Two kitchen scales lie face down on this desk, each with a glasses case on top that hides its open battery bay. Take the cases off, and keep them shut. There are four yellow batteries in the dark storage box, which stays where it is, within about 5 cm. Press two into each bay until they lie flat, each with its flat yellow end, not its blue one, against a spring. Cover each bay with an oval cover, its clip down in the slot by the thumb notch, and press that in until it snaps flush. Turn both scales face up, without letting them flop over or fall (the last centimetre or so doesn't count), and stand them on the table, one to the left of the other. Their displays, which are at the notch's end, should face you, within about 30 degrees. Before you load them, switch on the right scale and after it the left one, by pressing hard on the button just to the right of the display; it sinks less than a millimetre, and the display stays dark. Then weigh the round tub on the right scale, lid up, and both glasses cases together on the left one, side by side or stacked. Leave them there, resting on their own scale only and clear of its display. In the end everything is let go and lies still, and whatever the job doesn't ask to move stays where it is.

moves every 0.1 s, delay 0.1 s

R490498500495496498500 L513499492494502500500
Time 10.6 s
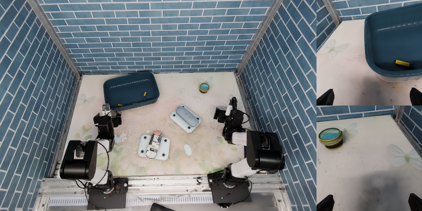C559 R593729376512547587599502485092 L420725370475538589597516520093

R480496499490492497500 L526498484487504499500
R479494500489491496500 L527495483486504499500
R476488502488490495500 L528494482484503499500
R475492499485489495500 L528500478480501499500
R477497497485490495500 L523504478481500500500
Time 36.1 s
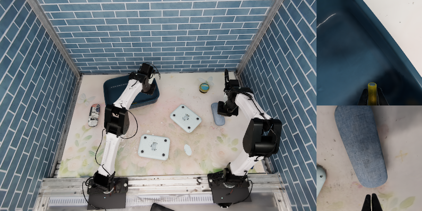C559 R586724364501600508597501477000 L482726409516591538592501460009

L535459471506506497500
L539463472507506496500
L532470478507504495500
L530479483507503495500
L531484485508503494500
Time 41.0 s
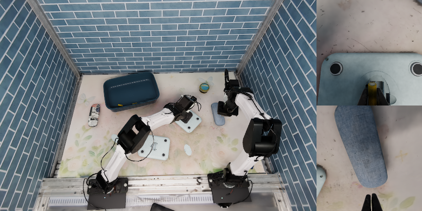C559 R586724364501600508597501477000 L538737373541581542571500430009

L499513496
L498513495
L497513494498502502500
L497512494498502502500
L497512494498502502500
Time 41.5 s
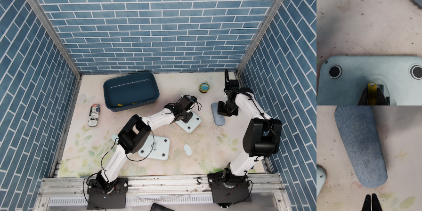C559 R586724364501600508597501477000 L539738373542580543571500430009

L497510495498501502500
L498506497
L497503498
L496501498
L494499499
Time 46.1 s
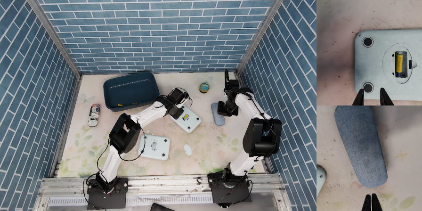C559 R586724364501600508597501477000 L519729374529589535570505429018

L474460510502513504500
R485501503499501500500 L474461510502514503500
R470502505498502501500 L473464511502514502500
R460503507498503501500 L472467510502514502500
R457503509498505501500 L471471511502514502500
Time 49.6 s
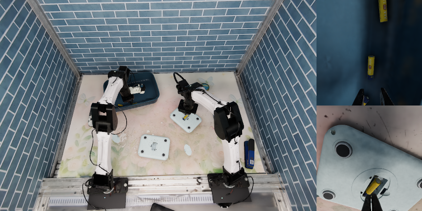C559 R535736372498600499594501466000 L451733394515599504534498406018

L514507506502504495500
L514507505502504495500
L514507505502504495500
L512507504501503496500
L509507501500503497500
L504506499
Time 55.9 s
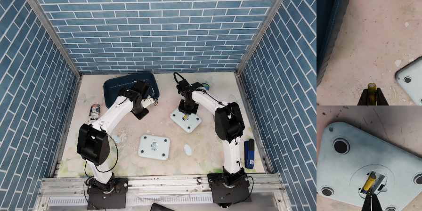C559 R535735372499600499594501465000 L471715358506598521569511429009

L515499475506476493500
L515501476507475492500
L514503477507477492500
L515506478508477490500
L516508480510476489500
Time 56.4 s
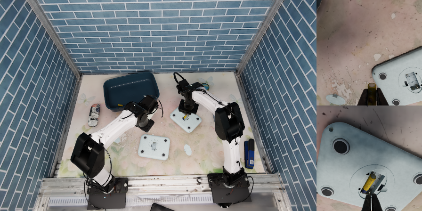C559 R535735372499600499594501465000 L477719343503597525583511445009

L516510480510477489500
L518510481511477488500
L519511482511477487500
L518511483511477487500
L517511487511478487500
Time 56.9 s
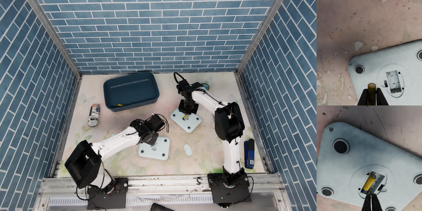C559 R535735372499600499594501466000 L482729329503595532592509463009

L515508493510480488500
L513506498509482489500
L511503501508485490500
L509500503507488491500
L506502506505491493500
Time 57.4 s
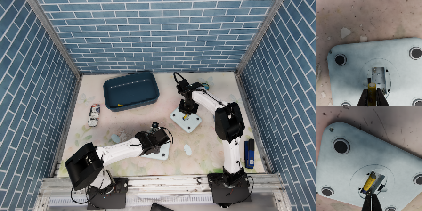C559 R535734372499600499594501466000 L486734324505592539597505478009

L505502508504493495500
L504504508504494496500
L503506508503495497500
L502509507502496498500
L502509507502497498500
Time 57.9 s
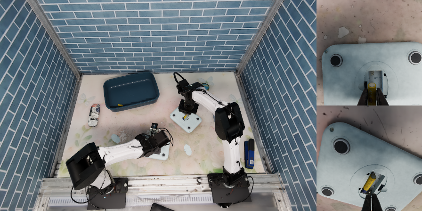C559 R535734372499600499594501466000 L487736325506591541598502481009

L502506506502497498500
L502503506502497498500
L503500506502497498500
L502500505502497498500
L501500505502497499500
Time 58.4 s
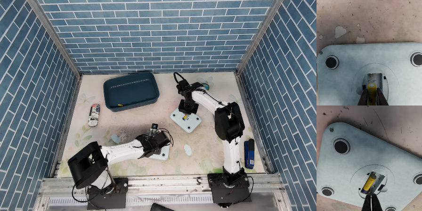C559 R535734372499600499594501466000 L488738325507591542598501481009

L501500505502497499500
L500500504
L500500503
hold
hold
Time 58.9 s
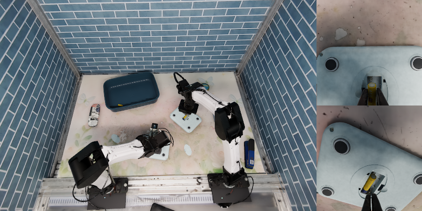C559 R535734372499600499594501466000 L488738326507590544599501484009

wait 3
R501509501 L500503500
R501517502 L499505500
R501521501 L499508501
R502525499 L499508501
R503528497 L500505502
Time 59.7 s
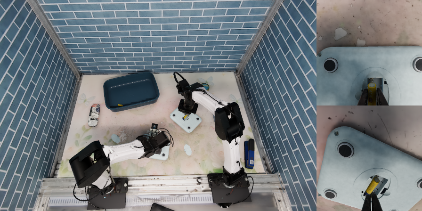C559 R535736373498600501594502466000 L488740326506590543599501484009

R503528497 L501502502
R503529496 L501500502
R503528496
R503529496
R504531496
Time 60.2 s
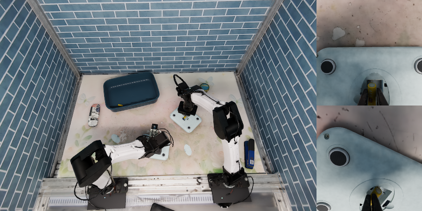C559 R534741373498600502594503466000 L488740327506590544599501484009

R504536494496500499500 L498500499
R505538493496500498500 L498500497
R505538493496500498500 L497500496
R505538493496501498500 L498499495
R505538493495501498500 L499498496
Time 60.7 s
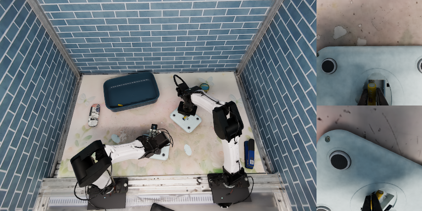C559 R534741373497600503594504466000 L487741326506590544599501484009

R505538493495501498500 L499498496
R505538493495501498500 L498497496
R505538493495501498500 L498497496
R505538493495501498500 L498497497
R505538493495501498500 L498497497
R505526493495501498500 L498498497
R505515492495501498500 L498498497
R505507492495501498500 L498498498
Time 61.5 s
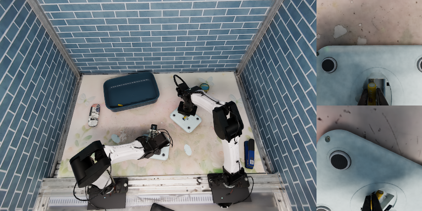C559 R534741373497600503594504466000 L487741326507590544599500484009

R505500492495501498500 L498499499
R504495494496501498500
R504495495497501499500
R504494495497501499500
R504493495497501499500
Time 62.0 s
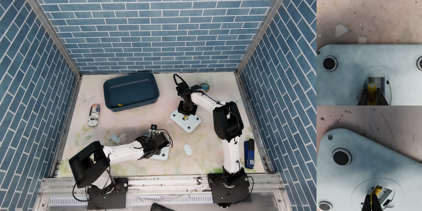C559 R535740373498600501594502466000 L487740326507590544599500484009

R503490496
R503490497
R503490496
R503489496
R503488497
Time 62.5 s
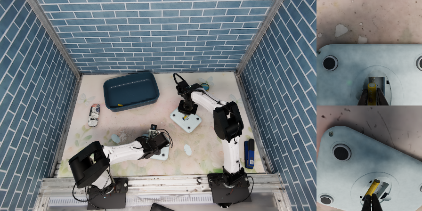C559 R535737373499600499594501466000 L487740326507590544599500484009

R503490497
R503493497
R503494497
R502494498
R502494499
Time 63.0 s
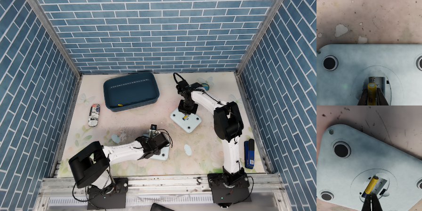C559 R535736372499600499594500466000 L487740326507590544599500484009

R502494499
R502494499
R501494500
R501495500
R500498500
hold
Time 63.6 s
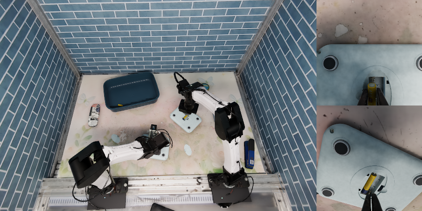C559 R536734372499600499594501466000 L487740326507590544599500484009

hold
hold
L500500500500500500514
L500501500500500500509
L501500500500500500505
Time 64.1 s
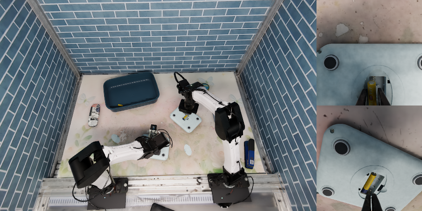C559 R536734372499600499594501466000 L486741325505590543599502484020

L504498502
L504498502
L504498502
L504498502
L504498502
L504498502
L504491502
L503484502
L503485502
L502488501
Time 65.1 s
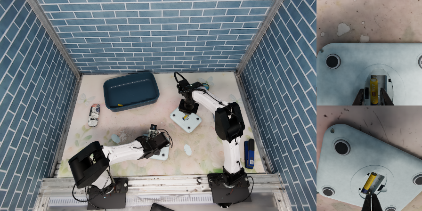C559 R535734372499600499594501465000 L487738326506590544599501484018

L500494500495496500494
L499496499489491500494
L501496499484487499493
L499502497480484499500
L496506492478483500500
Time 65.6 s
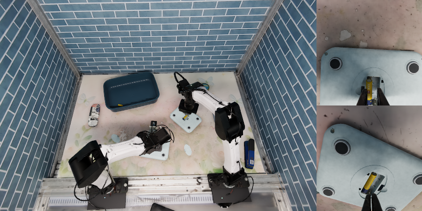C559 R535734372499600499594501465000 L488735328504593537600498494008

L495507489477483500500
L495505488477483500495
L496504488476483500495
L496504488476483500500
L496504487476483500500
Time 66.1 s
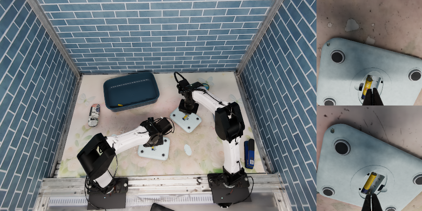C559 R535734372499600499594501465000 L488735329500599516599497514000

L496504486481487501500
L496504486486492501500
L497504486490495501500
L497503489493497501500
L498503492494497501500
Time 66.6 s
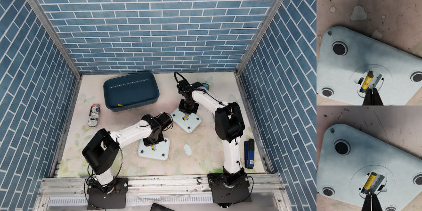C559 R535734372499600499594501465000 L488735328500600505597499524000

L498503493495498501500
L499503495496498500500
L499502497497499500500
hold
hold
